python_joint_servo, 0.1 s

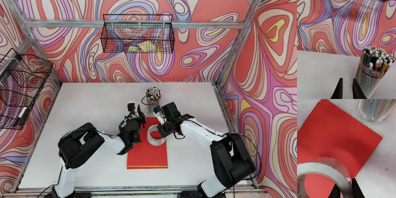R joints 26 90 55 -28 -6 -7, 321 -131 88, 37 29 -88, 56 -83 -3, 19. L joints -51 119 55 64 -46 -9, 413 1 167, 100 -6 -1, -6 -98 17, 15. Camera -131 -46 894, 63 -2 -77, -2 -100 1
right.servo_j([0.457, 1.572, 0.954, -0.483, -0.097, -0.117])
right.gripper.move(0.019)
left.servo_j([-0.891, 2.069, 0.958, 1.118, -0.797, -0.165])
left.gripper.move(0.015)

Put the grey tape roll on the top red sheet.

right.servo_j([0.489, 1.592, 0.847, -0.332, -0.061, -0.106])
right.gripper.move(0.002)
